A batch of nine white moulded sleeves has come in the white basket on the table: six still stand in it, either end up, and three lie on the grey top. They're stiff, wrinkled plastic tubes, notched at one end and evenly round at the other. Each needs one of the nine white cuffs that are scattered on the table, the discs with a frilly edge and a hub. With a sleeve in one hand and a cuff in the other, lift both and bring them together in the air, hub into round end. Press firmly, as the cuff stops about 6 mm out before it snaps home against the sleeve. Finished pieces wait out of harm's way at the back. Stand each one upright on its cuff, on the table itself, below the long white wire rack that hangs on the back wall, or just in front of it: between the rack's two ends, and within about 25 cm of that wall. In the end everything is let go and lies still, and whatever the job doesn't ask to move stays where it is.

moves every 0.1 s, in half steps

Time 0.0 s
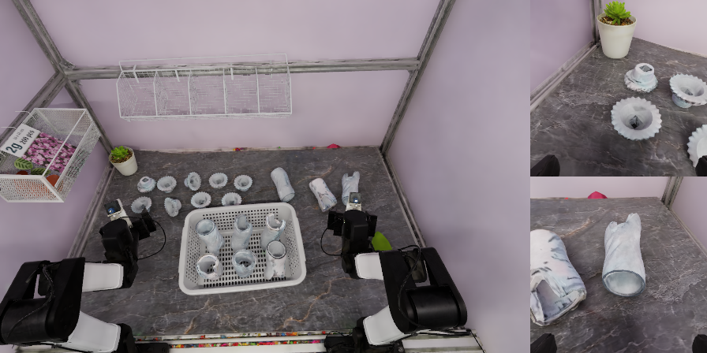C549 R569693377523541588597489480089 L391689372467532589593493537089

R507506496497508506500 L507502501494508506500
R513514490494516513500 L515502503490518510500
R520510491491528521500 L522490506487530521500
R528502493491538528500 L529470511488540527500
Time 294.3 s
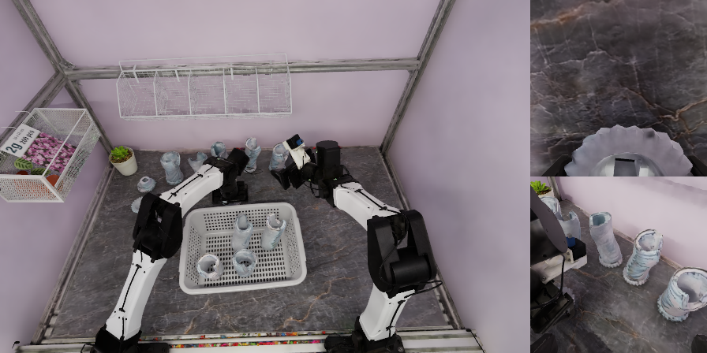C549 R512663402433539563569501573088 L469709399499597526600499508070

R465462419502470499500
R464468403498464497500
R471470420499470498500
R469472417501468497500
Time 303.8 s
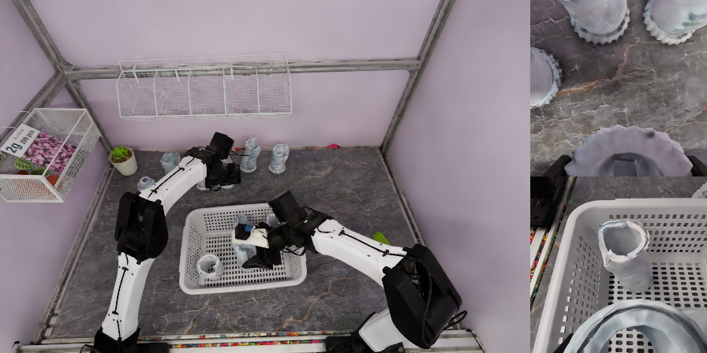C549 R485678333420560492492503600056 L465691410513588546598483506070

R512372505490526559490 L513368534554516453490
R512370500492524560490 L519376517553520452490
R513362499495522560490 L520374507552522450490
R515360498496520562490 L521372497551522448490
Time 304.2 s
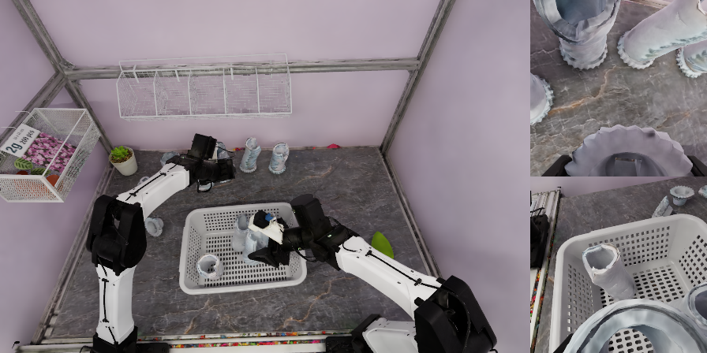C549 R491668335412546509516510598056 L464683410530575559593464497070

R517360497498520561490 L522366494551524448490
R518362495498514561490 L524368482546524447490
R518360495499510563490 L526372469540524445490
R520362503499508563490 L528378452534526442490
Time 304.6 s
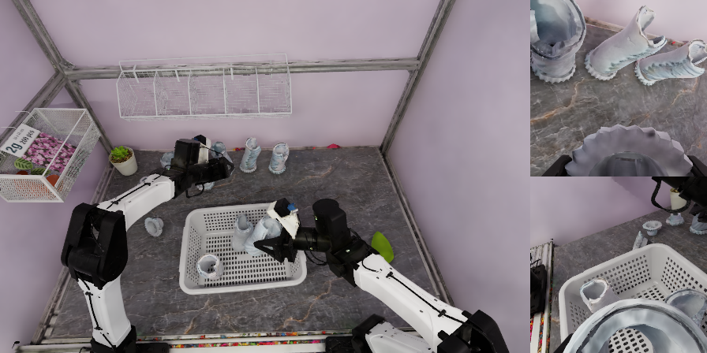C549 R496657338407527524531522592056 L465674407549558565583447485070

R522364502496504562490 L528382440528528440490
R524366502496502562490 L527382434527528439490
R525364500498500561490 L526382432527528439490
R526368497499498558490 L524384429526526440490
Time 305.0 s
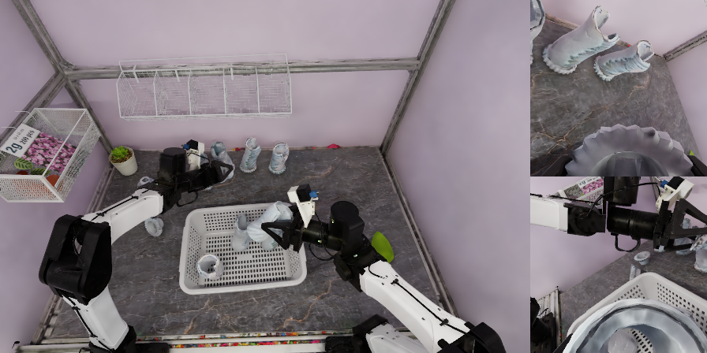C549 R501647344407509536537542583056 L467667398567540563566429476070

R525372495500496557490 L522386425522526442490
R521382500498494554490 L520392422515522441490
R516396507494492550490 L517398417509520440490
R512408516490490547490 L517402412505518440490
